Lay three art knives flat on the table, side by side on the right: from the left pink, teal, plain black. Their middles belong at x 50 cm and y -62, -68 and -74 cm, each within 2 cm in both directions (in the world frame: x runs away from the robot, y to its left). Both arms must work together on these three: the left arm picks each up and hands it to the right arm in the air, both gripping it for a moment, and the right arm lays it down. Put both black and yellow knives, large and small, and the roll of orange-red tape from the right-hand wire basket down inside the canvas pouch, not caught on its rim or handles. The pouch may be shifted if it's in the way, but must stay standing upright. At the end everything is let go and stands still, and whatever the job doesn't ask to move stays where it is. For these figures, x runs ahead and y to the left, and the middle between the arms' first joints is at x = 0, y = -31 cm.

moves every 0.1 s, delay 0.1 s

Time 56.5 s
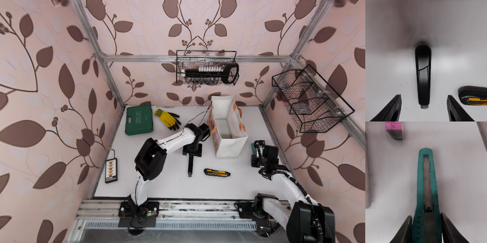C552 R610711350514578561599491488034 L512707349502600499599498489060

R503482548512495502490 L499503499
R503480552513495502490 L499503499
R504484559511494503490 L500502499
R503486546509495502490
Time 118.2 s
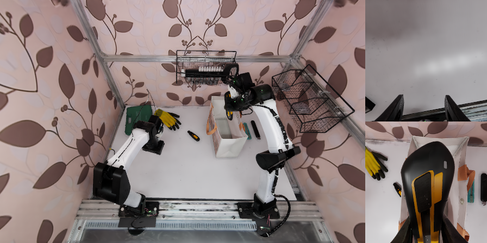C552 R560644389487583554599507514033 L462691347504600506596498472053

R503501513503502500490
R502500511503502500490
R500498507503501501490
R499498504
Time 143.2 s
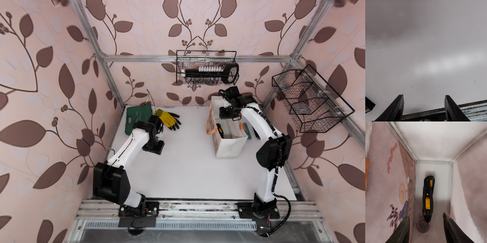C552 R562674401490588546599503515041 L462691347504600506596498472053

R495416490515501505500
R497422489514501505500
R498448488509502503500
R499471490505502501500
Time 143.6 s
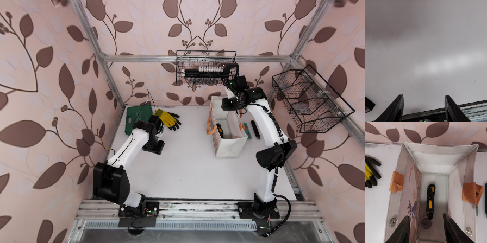C552 R561653400486581557599506515041 L462691347504600506596498472053

R498489492
R498491495
R498489498503502501500
R498488499504502501500
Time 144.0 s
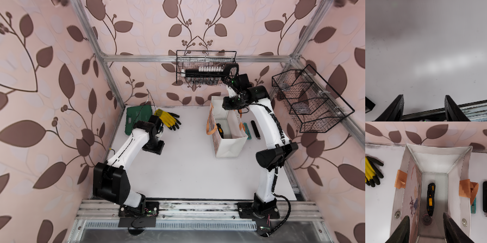C552 R561651398486581556599506515041 L462691347504600506596498472053

R499488499504501501500
R499488500504501501500
R500488500504500501500
R500489500504500501500
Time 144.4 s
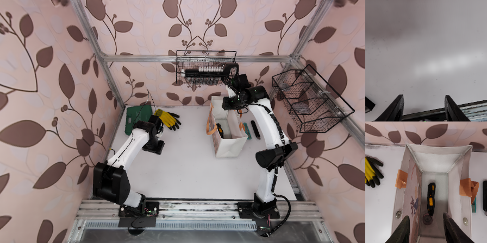C552 R561650398487581557599506514041 L462691347504600506596498472053

R500491500503500501500
R500493500
R500496500
hold
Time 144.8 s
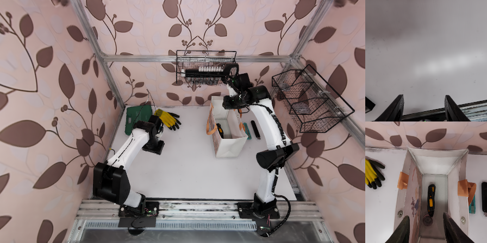C552 R561648397487580559599506514041 L462691347504600506596498472053

hold
hold
hold
hold
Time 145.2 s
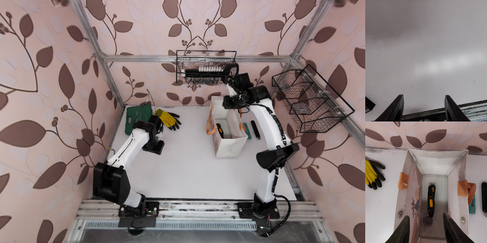C552 R561648398487579559599506514041 L462691347504600506596498472053

hold
hold
hold
hold
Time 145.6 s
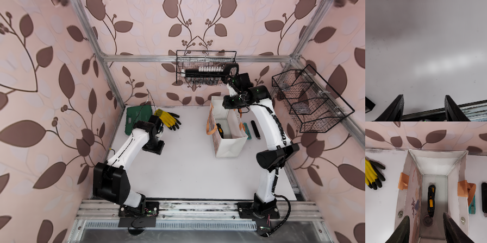C552 R561648398487579559599506514041 L462691347504600506596498472053

hold
hold
hold
hold
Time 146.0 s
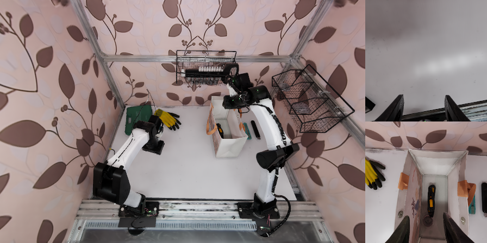C552 R561648398487579559599506514041 L462691347504600506596498472053

done
